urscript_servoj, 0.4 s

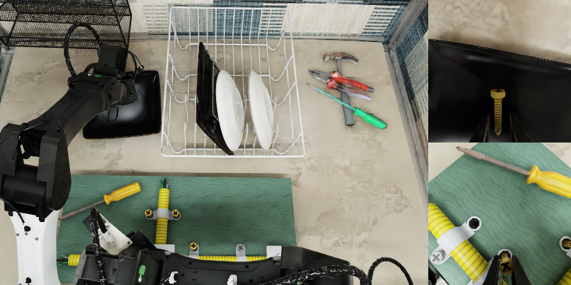R joints 81 117 86 -32 23 32, 141 163 80, 44 34 -83, 67 -74 5, 14. L joints -12 134 103 -30 -9 -26, 553 212 23, 49 6 -87, 26 -96 8, 21. Camera 14 -6 881, 42 -3 -91, -3 -100 2
servoj([1.4220, 2.0426, 1.5032, -0.5654, 0.4101, 0.5591]) # right
rq_move(215) # right
servoj([-0.2181, 2.3336, 1.7963, -0.5266, -0.1594, -0.4550]) # left
rq_move(198) # left

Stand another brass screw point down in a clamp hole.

servoj([1.4205, 2.0434, 1.5012, -0.5720, 0.4041, 0.5516]) # right
rq_move(174) # right
rq_move(255) # left
